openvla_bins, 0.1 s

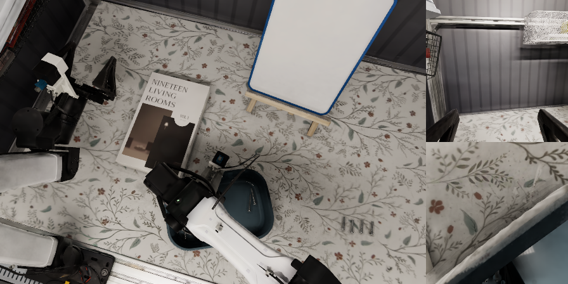R -19 128 729, 16 1 99, 87 48 -14, 23. L -256 -182 610, 38 -92 4, 92 38 -10, 90. Camera 750, 0 -32 -95

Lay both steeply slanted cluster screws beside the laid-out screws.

128 128 128 128 128 128 41 128 128 128 128 128 128 255
